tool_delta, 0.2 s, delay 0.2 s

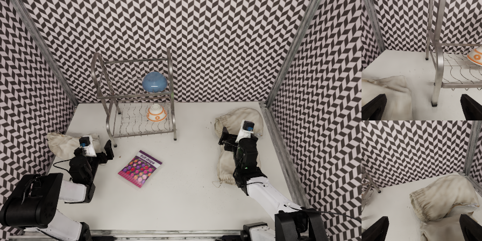R 227 689 500, 6 21 98, 98 17 -9, 95. L -373 764 491, -5 14 99, 100 -5 6, 95. Camera 889, 0 78 63, 100 1 0

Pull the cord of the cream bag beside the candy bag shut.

R497512467512490471500 L493560472485500526456
